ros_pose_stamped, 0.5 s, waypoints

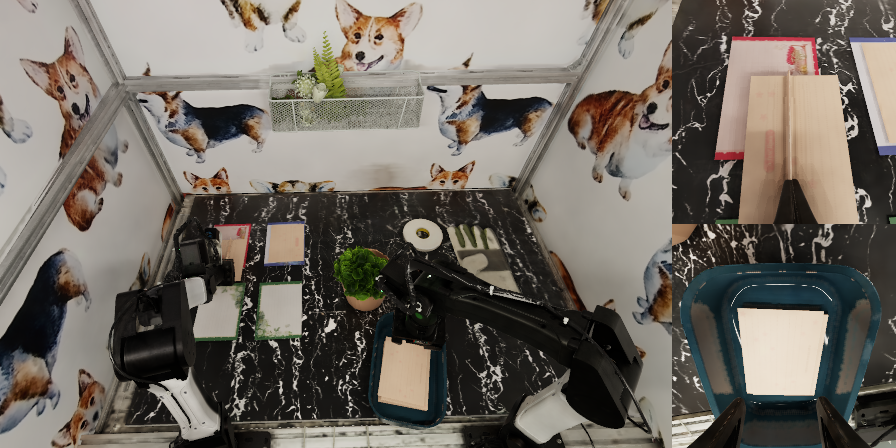R 183 -106 120, -1 -1 -100, -20 -98 1, 54. L 436 369 52, 71 -2 -71, 0 -100 3, 1. Camera -121 66 894, 64 -1 -77, -2 -100 -1
right_pose: {position: {x: 0.1829, y: -0.1056, z: 0.1198}, orientation: {x: 0.995, y: -0.101, z: -0.003, w: 0.004}}
right_gripper: {position: 0.0538}
left_pose: {position: {x: 0.4356, y: 0.3688, z: 0.0523}, orientation: {x: 0.923, y: 0.004, z: 0.384, w: 0.012}}
left_gripper: {position: 0.0013}

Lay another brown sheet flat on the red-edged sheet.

right_pose: {position: {x: 0.1829, y: -0.1056, z: 0.1201}, orientation: {x: 0.995, y: -0.101, z: -0.003, w: 0.004}}
right_gripper: {position: 0.0535}
left_pose: {position: {x: 0.4484, y: 0.3754, z: 0.0646}, orientation: {x: 0.910, y: 0.006, z: 0.414, w: -0.001}}
left_gripper: {position: 0.0000}
